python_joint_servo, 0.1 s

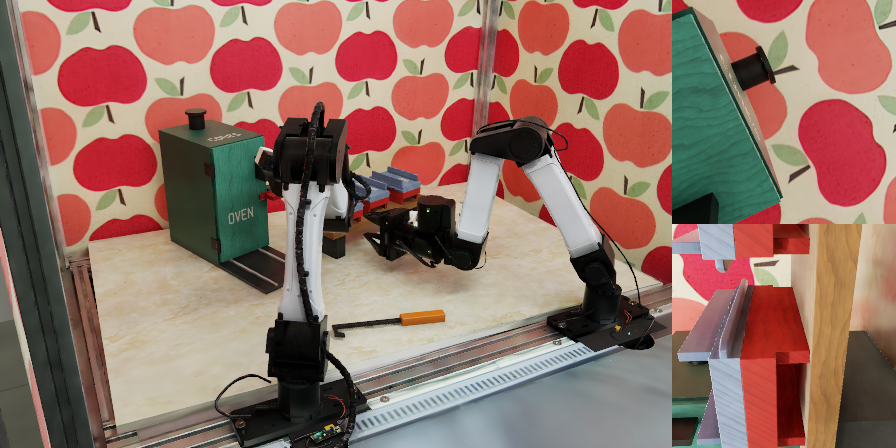R joints 41 123 40 81 21 89, 404 -30 88, 94 34 -4, -3 -4 -100, 46. L joints -34 109 55 79 -54 -50, 454 161 269, 90 37 24, -8 -40 91, 92. Camera -699 577 632, 83 -40 -40, -43 -90 0
right.servo_j([0.719, 2.155, 0.705, 1.413, 0.369, 1.562])
right.gripper.move(0.046)
left.servo_j([-0.597, 1.908, 0.960, 1.387, -0.948, -0.866])
left.gripper.move(0.092)

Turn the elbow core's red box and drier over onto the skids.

right.servo_j([0.720, 2.139, 0.708, 1.431, 0.371, 1.572])
left.gripper.move(0.093)
